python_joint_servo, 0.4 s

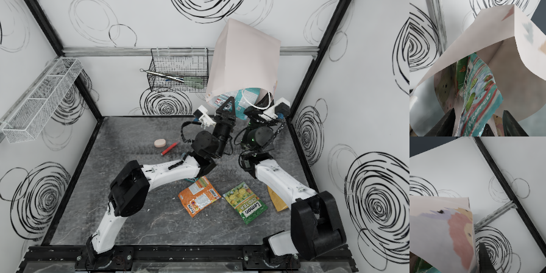R joints 18 81 54 61 41 11, 408 -281 440, 81 -42 42, -17 -84 -51, 4. L joints -57 128 102 58 -29 -72, 412 -158 404, 82 -34 46, -43 16 89, 55. Camera -128 -61 879, 64 0 -77, -1 -100 0
right.servo_j([0.323, 1.417, 0.938, 1.061, 0.714, 0.197])
right.gripper.move(0.004)
left.servo_j([-0.998, 2.227, 1.773, 1.009, -0.515, -1.252])
left.gripper.move(0.055)

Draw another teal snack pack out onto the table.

right.servo_j([0.312, 1.383, 1.079, 0.574, 0.764, 0.353])
right.gripper.move(0.001)
left.servo_j([-0.997, 2.154, 1.846, 0.586, -0.561, -1.342])
left.gripper.move(0.047)
